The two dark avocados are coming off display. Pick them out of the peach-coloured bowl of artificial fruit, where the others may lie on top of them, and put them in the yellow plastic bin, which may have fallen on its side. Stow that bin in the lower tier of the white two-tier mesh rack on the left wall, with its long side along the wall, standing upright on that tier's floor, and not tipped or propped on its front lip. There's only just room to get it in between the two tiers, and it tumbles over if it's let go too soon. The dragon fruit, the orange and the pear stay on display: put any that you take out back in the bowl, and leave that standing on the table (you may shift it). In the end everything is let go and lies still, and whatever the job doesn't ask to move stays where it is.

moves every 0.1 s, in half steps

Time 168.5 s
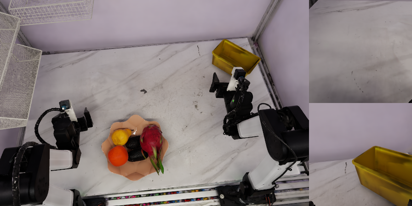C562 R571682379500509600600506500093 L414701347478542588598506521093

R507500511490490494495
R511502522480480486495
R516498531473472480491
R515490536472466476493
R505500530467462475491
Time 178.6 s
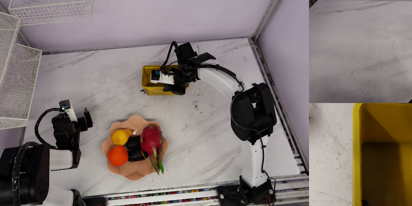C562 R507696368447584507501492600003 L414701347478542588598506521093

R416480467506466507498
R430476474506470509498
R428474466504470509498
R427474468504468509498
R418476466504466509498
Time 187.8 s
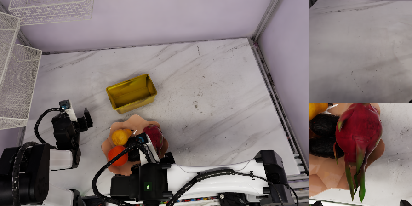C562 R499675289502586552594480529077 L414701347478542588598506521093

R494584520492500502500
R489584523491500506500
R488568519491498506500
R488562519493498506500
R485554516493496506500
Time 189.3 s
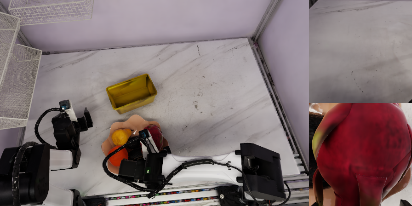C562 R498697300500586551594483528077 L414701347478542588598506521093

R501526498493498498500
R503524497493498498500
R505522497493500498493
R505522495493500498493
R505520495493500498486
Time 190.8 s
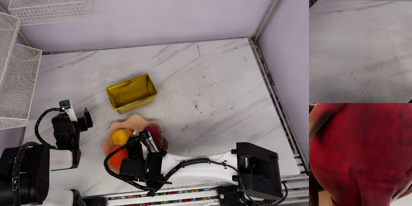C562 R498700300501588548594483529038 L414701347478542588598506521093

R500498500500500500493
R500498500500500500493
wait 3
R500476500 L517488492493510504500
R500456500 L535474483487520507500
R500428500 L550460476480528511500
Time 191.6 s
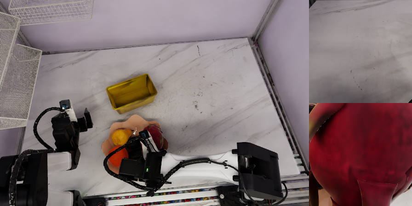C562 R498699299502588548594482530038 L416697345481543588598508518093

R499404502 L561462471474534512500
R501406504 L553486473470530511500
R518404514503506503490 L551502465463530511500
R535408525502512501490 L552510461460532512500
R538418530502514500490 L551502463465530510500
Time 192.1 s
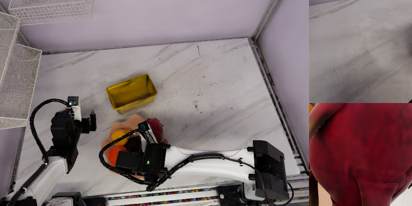C562 R499684302503588547595482527038 L425690341494552585599515498093

R551434541502520501490 L549490464470530511500
R561452549502524501490 L548492462470530511500
R566464554502528501490 L548490460470530513500
R569474558503532503490 L548486462472530513500
R571484555503532503490 L546486460472530513500
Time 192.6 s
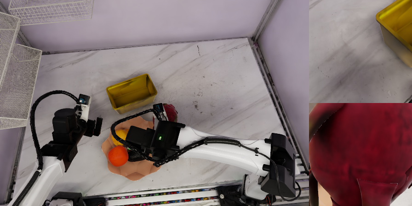C562 R510678313511588546598482511038 L435686336505564577595519477093

R573492555505532503490 L546486458472530511500
R571492557505532503490 L545486456474530510495
R569492558505532503490 L545486454474530512494
R565490558505532505490 L543486455474530512500
R565490558505532505490 L543484455474530512500
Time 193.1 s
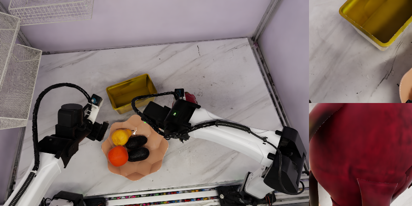C562 R524679325522588542598480490038 L444682331514574565588521457087

R563490559505532505490 L541486455474530512500
R561490559507532504490 L540490453474530512500
R561492559507530504490 L540496451472530513500
R560492562507530504490 L540496451472530513500
R558494562507530502490 L538494452472530511500
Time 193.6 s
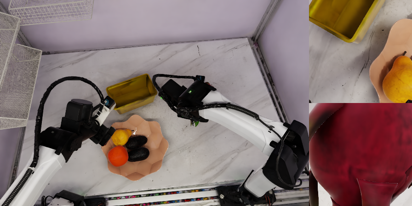C562 R539679337531588536593481468038 L452679325520583552577520439087

R557494565507528502490 L537494450472530511493
R554496569507528502490 L539492448472532513493
R546496565507524502490 L537494448474530512500
R539494561506522501490 L540494443470532513500
R531494552504518501490 L541494439468534514500
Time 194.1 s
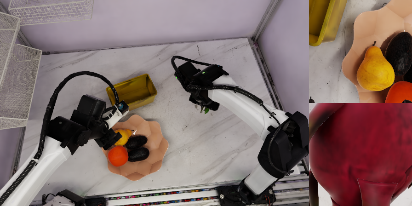C562 R551679348537588530585482450038 L461677318522591536562515423081

R517492537504510501490 L531496449474528512500
R509492520504504501490 L527496448474526512494
R500492510 L521498450474524512494
R496492507 L526494453476524512500
R496492509 L519496458480520509500
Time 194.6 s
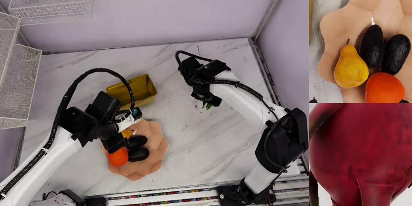C562 R553679350538588528583482447038 L468676312521595521548508413075

R496492509 L514496462481518509500
R496492509 L508496465483514506500
R496492507 L511496469485514506500
R498494507 L509496469485512506500
R499496504 L511494471485512506500
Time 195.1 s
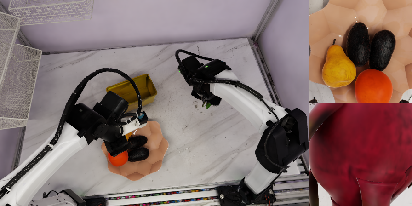C562 R552679351537588530583483447038 L471675308520597513541504409075

L510494471485512506500
L506494474489510505500
L501496477491508504500
L497498480491506504500
L498498484493504504500
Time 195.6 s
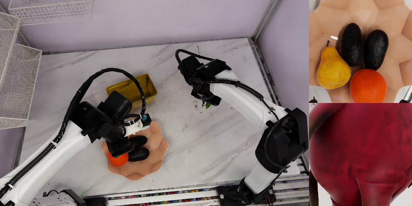C562 R552679351537588530583483447038 L473675307519598510537502407075

L499496486493504504500
L499496486495504503500
L497498488494502501500
L496500491
L497500495
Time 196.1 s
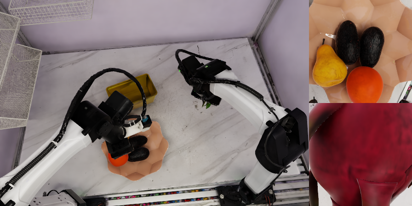C562 R553679351537588530583483447038 L473675305518598507536500407075

hold
hold
hold
hold
L510520498499506504495
L519540491498514507495
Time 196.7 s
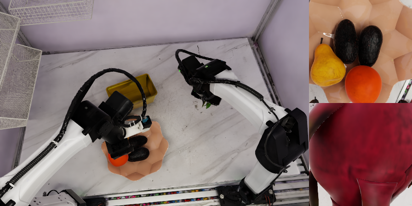C562 R553679351537588530583483447038 L473675304518598505534499406072

L528566487495520512492
L531586482494524516492
L529590485494524516492
L525592492499518513494
L518590500502512508500
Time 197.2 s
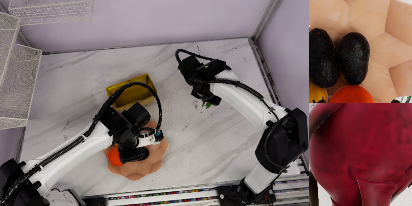C562 R553679351537588530583483447038 L479690300510599496521494402059

L511574504505508505500
L510566506505504503500
L508560508506502501500
L506560507506502501500
L503550503
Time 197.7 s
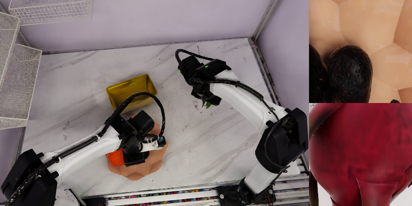C562 R553679351537588530583483447038 L481702300509600496518495402059

L503542503
L503536503
L499536502
L496536499
L496534499
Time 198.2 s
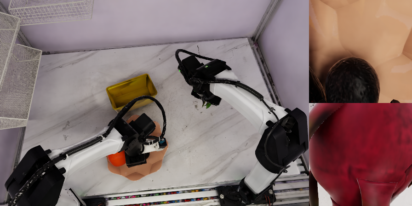C562 R553679351537588530583483447038 L482707301510599498518496402059

L495532497
L493528498
L493526496
L491522496
L491520496
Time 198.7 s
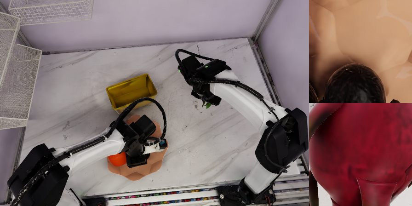C562 R553679351537588530583483447038 L483709301511599498518496402059

L491518496501498506495
L491516496501498506495
L488516495499500506492
L488516495499500506492
L490514494499500506492
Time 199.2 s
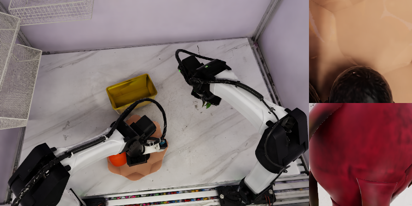C562 R553679352537588530583483447038 L483710301510599499517497402049

L490512494499498504492
L492510492499500504492
L492510492497500505492
L492510492497498505495
L492510492497498503495
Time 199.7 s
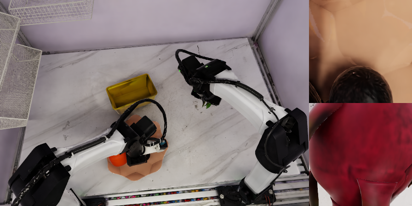C562 R553679352537588530583483447038 L483710301510600499517498402046

L492510492497498503506
L492510492
L492510492
L492510492
L492510492
L492510492
L492510492
L492510492
L499490488
L507472486
L516444482
L524420480
L526390488
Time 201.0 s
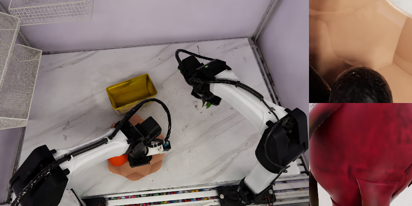C562 R553679352537588530583483447038 L486704299507600498516497401046

L518372490
L502360508
L491356521502494500500
L480396546502492500500
L472440562502490501500
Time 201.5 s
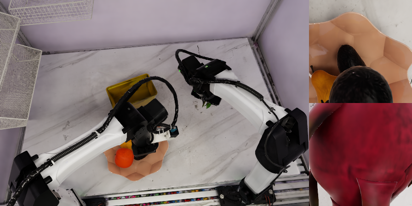C562 R553679352537588530583483447038 L490682305512599503519500402046

L469478575500490502500
L476492582502494501500
L486488590507496496500
L492482595511496495500
L495482600513496493500
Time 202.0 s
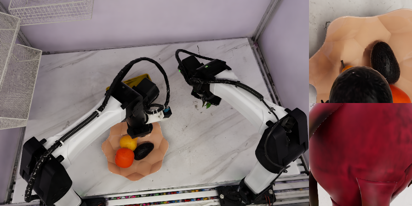C562 R553679352537588530583483447038 L486683321510599503526501404046

L498484603515496492500
L496484604515496492500
L496484604515496492500
L496482606517494492500
L496482606517494492500
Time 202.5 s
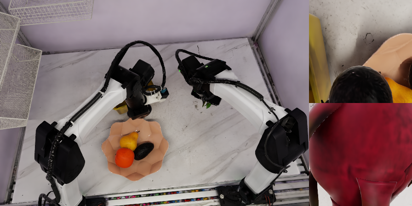C562 R553679352537588530583483447038 L484683339511599509531505405046

L494482606517494492500
L494484606515494492500
L492484605515494492500
L491496601511494493500
L490506597509494496500
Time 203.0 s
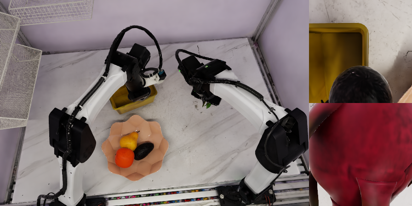C562 R553679352537588530583483447038 L484685359513598517537511408046

L491512584507494496500
L492534560500496498500
L491550539494498501500
L494544526
L494544518494500501500
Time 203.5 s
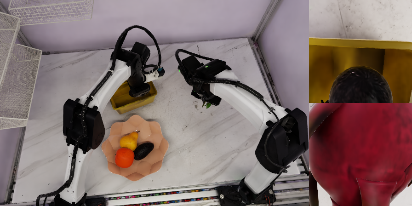C562 R553679352537588530583483447038 L483696367511599513539508408046

L495534515496500499500
L495532514498500499500
L495530515498500499500
L495522514
L495520514498500499500
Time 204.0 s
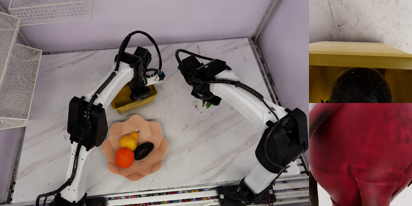C562 R553679352537588530583483447038 L483703367509599510538506408046

L495516512
L495516512
L495512514500500498500
L495514512
L494516510
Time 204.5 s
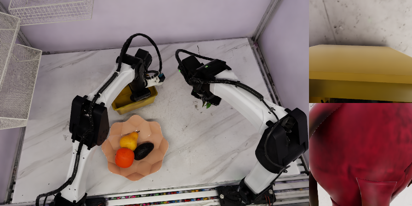C562 R553679352537588530583483447038 L483707368508599508538505408046

L495510512500498498500
L494504510
L494502510
L494498510
L494496510
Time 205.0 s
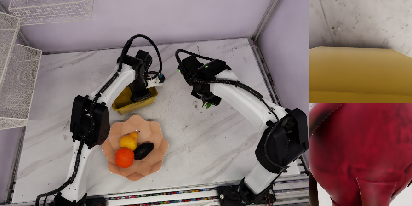C562 R553679352537588530583483447038 L483708368508599508538504408046

L494496510
L494496510
L498494509
L501494506
L504494501
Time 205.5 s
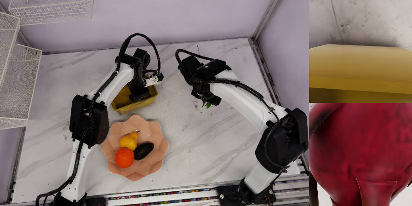C562 R553679352537588530583483447038 L482708369508599509539505408046

L503498497
L503500497
hold
hold
L501500498500502500514
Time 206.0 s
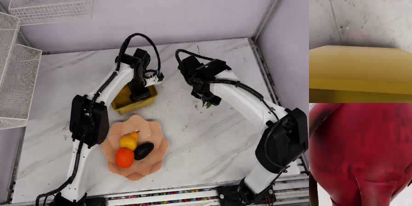C562 R553679352537588530583483447038 L482708369509599508539504408049

L501498498500502500510
L501498498500502500505
hold
hold
hold
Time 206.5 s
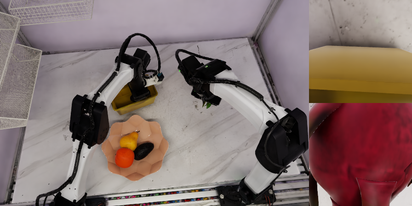C562 R553679352537588530583483447038 L482708369509599508539504408057

hold
L498478499502500500500
L498456499506500499500
L497414497511500495500
L496372499519500491500
L496340482524500488500
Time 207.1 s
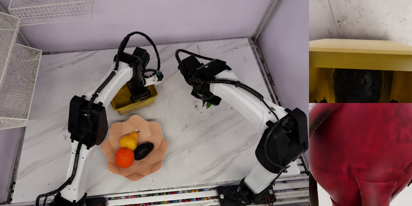C562 R553679352537588530583483447038 L482702368510599509538505408057

L497326464526500488500
L497366435517500492500
L496420415505500497500
L502468403496500501500
L502486405494500501506
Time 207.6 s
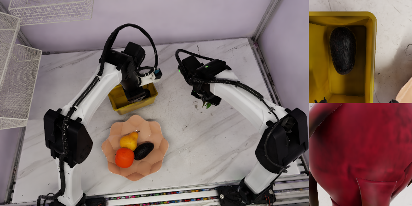C562 R553679352537588530583483447038 L480683354513598514537509407058

L501478411496498499506
L500468416
L501462418503496497500
L502466413501496498500
L502470415
